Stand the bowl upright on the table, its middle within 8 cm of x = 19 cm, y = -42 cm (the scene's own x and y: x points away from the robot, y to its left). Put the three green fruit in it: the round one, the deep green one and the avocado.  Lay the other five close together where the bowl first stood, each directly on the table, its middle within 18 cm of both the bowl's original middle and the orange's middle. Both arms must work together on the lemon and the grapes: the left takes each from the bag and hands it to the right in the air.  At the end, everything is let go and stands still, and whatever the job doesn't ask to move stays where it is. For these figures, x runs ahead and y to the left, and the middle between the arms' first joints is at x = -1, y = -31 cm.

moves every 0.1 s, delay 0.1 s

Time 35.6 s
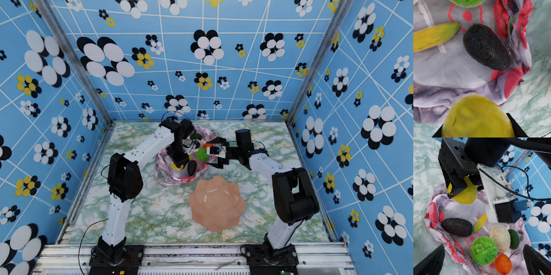C550 R498678379411538527504449586092 L466695373498600498558499419056

R495483497505497504500 L501490501
R498492499502498502500 L501491500
L500494500
R500502501 L500497500
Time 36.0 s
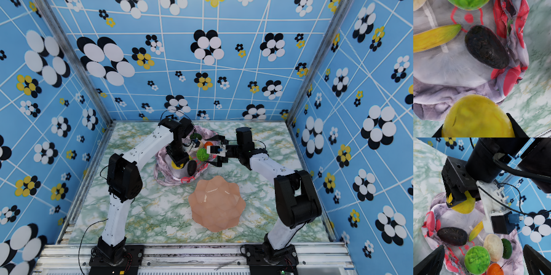C550 R497674378409533525503446584092 L466693373499600499558500419056

R501502502
R501502502
R501502502
R501502502
R501502502
R500502502
R500502502
R500502502
R500502502
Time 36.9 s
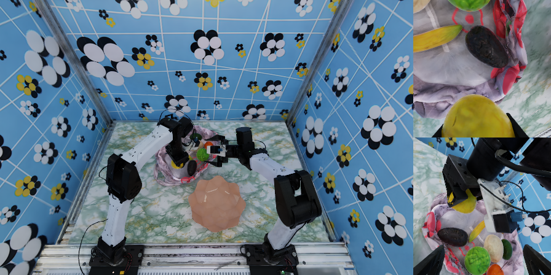C550 R497673378409533525503445584092 L466692373499600500558500419056

R500503501
R500503501
R501503501
hold
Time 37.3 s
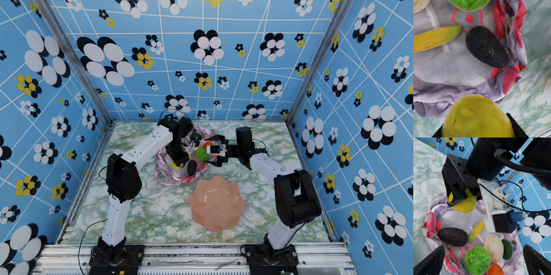C550 R496674378409533525503446584092 L466692373499600500558500419056

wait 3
L501501501500499498490
L502500501500499496490
L504499503499497490490
L505497503499495485490
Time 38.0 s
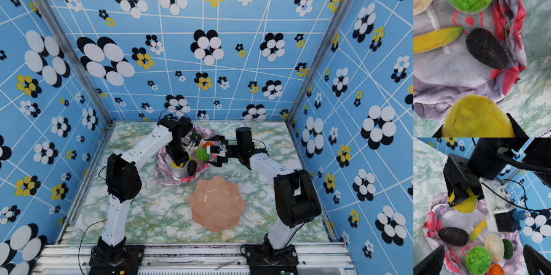C550 R497674378409534525503446584092 L466693374503600499559498420056

L507494503499494480490
L511489504500493476490
L515486505500493473490
L518486506500492472490
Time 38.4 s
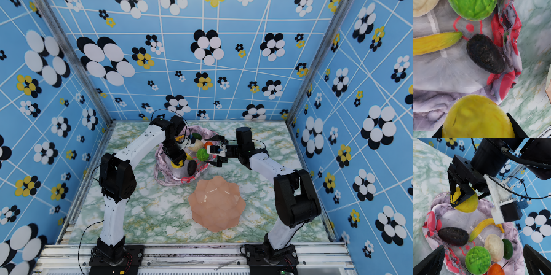C550 R497674378409534525503446584092 L466692375521598497564484425056

L519487506500492471490
L519486506500493471490
L520484507500493470490
L520482508501493469490
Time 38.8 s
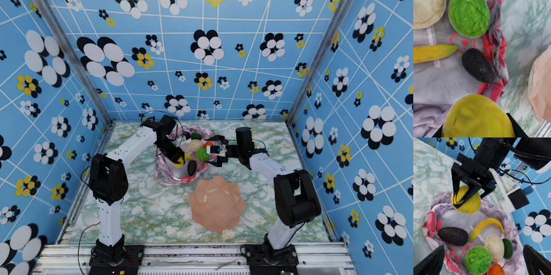C550 R497674378409534525503446584092 L468691376544590498565466432056

L521482508501493469490
L521480508501493469490
L521478509502493468490
L520477510502493468490
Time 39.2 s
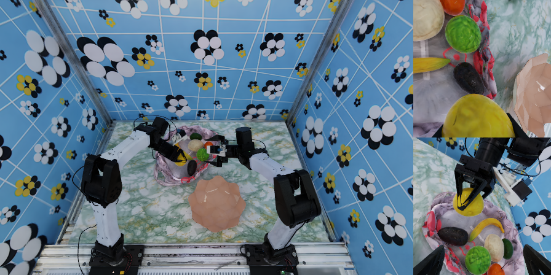C550 R497674378409534525503446584092 L471691377566575502561448440056

L519476510502493468490
L519474511503493468490
R495501501499501501500 L519472510504493468490
R490503502498501501500 L518470510504493467490
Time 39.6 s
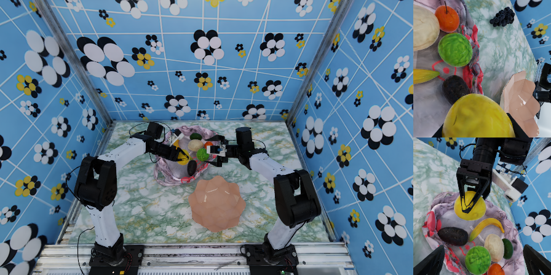C550 R497674378409534525503446584092 L474690379582557508552432448056

R483506506496502502500 L518468511505494467490
R476508508495503502500 L517466511506494467490
R473506510497503502500 L515465510507494469490
R474504511499503502500 L513464508508495471490
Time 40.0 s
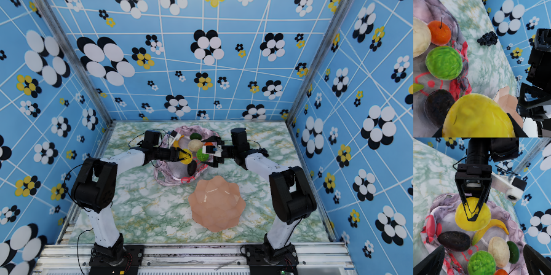C550 R490678379409535524504451587092 L478689381592534517538419456056

R483499509501503502500 L511466507509498478490
R486498509501502502500 L514470504509500484490
R487498509501502502500 L515478502507501490490
R485499509 L515486499505501493490
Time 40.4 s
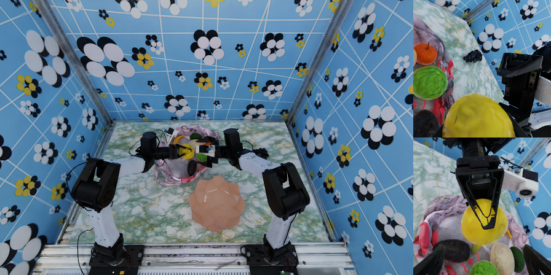C550 R485679381410535525505451587092 L480681384596517523526415454056

R488500505 L513493497503501495490
R490499504 L512496498503501497490
R492497505 L510497499503500498490
R491497505 L511498499504500499490
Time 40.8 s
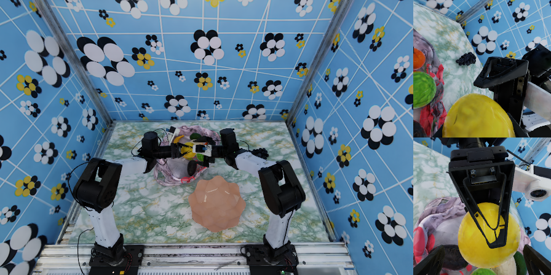C550 R482681382410535525505452587092 L483679383597515521523414454056

R490498505 L512497499504500499490
R490499504 L512496499504500499490
R492497503 L510495501504499498490
R495496503 L507495502504499498490
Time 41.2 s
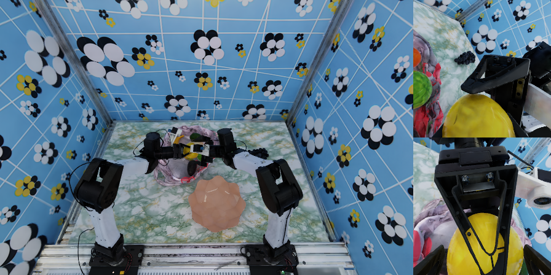C550 R480682382410535525505452587092 L485679382597515521523414454056

R497495503 L505495502505499498490
R498495503 L504495502505500498490
R498496502 L504495502505500498490
R498496502 L504495501505500498490
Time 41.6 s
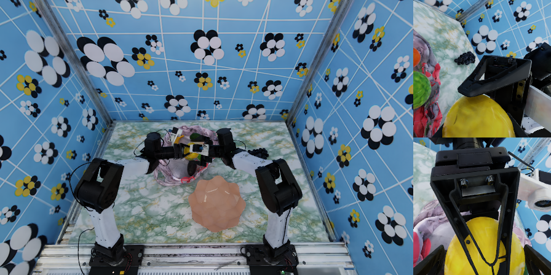C550 R479681383410535525505452587092 L486679382596515522523414454056

R498497502501500501460 L504496501505500499490
R498498501501500501460 L503498501504500499490
R498500499500500501460 L501499501
R498500498500500501460
